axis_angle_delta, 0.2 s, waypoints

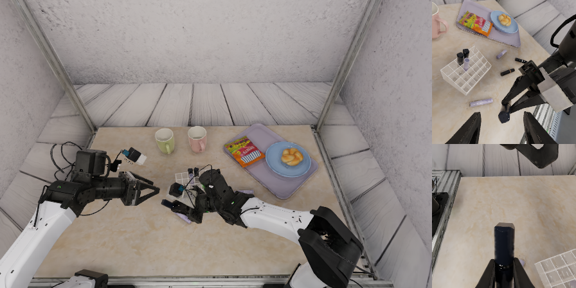R 227 73 169, 14 87 -47, 99 -13 5, 19. L 247 137 256, 33 -78 -53, -69 -58 43, 46. Camera -129 -57 884, 66 0 -75, 0 -100 0

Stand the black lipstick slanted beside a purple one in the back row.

right position: 1.0 1.4 3.1; rotation: 0.96 -0.13 -0.24 8.3; gripper: 0.6
left position: -0.8 -0.2 -1.0; rotation: 0.01 0.96 0.27 2.2; gripper: 4.6
